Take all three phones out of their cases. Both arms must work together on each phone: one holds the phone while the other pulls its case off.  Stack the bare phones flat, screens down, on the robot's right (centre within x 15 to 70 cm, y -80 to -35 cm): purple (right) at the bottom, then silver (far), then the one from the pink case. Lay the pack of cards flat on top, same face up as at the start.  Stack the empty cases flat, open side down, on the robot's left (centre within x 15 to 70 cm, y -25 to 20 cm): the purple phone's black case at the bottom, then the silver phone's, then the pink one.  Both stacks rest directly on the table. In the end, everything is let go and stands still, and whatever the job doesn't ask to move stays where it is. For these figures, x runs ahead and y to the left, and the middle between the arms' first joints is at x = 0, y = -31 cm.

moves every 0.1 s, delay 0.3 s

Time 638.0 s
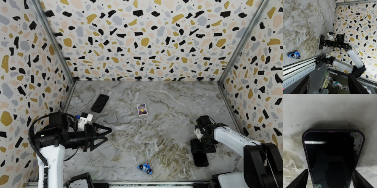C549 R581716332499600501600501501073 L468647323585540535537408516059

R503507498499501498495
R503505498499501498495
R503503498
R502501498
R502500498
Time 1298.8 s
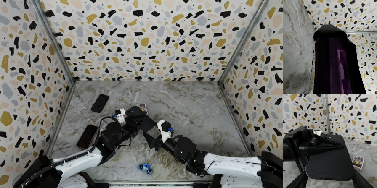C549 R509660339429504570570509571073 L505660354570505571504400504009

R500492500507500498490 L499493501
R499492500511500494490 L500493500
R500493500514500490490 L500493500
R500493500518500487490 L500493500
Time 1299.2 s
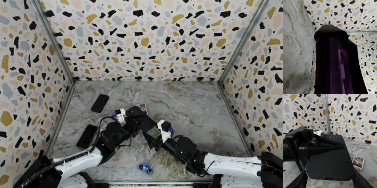C549 R509660339429504570570509571073 L505660354570505571504400504010

R500495501520500483490 L500496500
R500498500518500484490
R500502500515500484490 L500504500
R500506500512500485490 L500508501496500502491
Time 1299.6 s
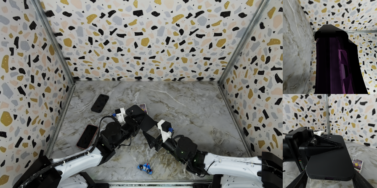C549 R509658339429501570570505571073 L505658354570502571502400500010

R500507501511500485490 L500510501495500502491
R500508500511500485490 L501510501496500502491
R499508500511500485490 L501510500496500503491
R500508500511500485490 L501510500496500503491
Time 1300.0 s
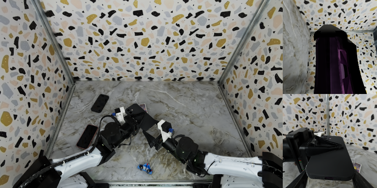C549 R509656339429498570570502571073 L505656354570498571499400498009

R500508501510501486490 L500510501496500503491
R500508500510501487490 L500510501497500503491
R500507500509500488490 L500509501497500503492
R500507501508500489490 L501509500497500503492
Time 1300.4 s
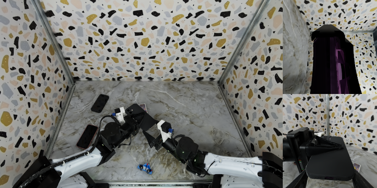C549 R509656339429498570570499571073 L505656354570499571499400499009

R500507500508500489490 L501509501497500503492
R499507500507500489490 L501509501497500503492
R500507500504500492490 L500509501497500503492
R500507500501500495490 L501509501498500503492
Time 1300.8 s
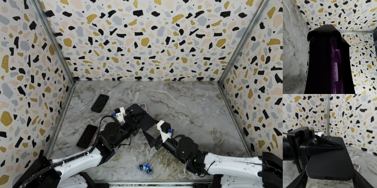C549 R509656338429498570570497571073 L505656354570499571498400500009

R500507500498500498490 L501509501498500503492
R500506500496500501490 L501508501498500503492
R500505500497500501490 L500507501498500503492
R500504500 L500505501
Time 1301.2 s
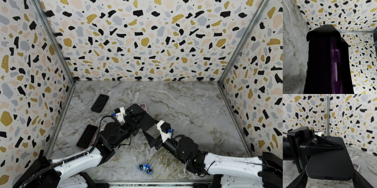C549 R509657338429499570570497571073 L505656354570499571499400500009

R500503500 L501503500
R500502500
hold
hold
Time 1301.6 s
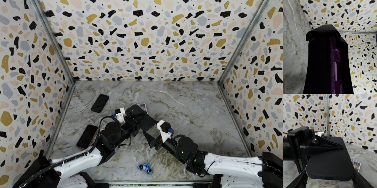C549 R509658339429500570570500571073 L505657354570502571500400503009

hold
R500501500501500499514
R500501500500500499514
R500501500500500499510
R500503500 L499491500503500496492
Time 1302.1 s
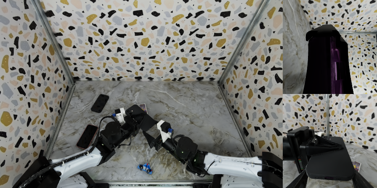C549 R509658339429500570570501571074 L505658355570502571500400503009

R500503500 L499485500504500494492
R500503500 L500485500504500494492
R500503500 L500486499504500494492
R501503500 L500489499503500495492
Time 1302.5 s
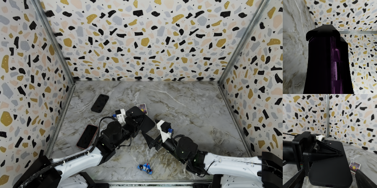C549 R509657339429499570570500571085 L505662355570508571506400505009

R500503500 L499493500501500497492
R500503500 L499498499
hold
hold
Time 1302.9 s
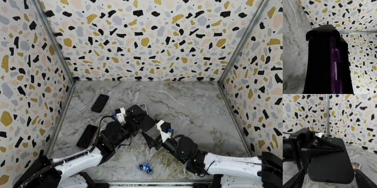C549 R509658339429500570570500571085 L505658355570503571502400502009

hold
hold
hold
R500498500
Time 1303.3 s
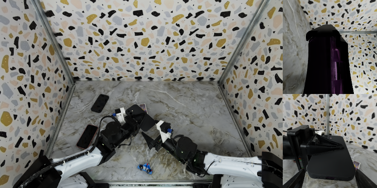C549 R509659339429501570570499571085 L505658355570502571501400502009

L500502500
R500498500 L500503500
L500503500
L500503500
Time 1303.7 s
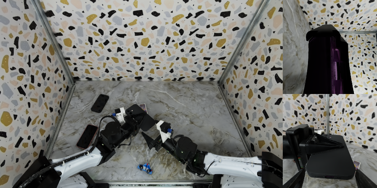C549 R509659339429501570570500571085 L505657355570502571501400501009

L500503500
hold
hold
hold
R505498495
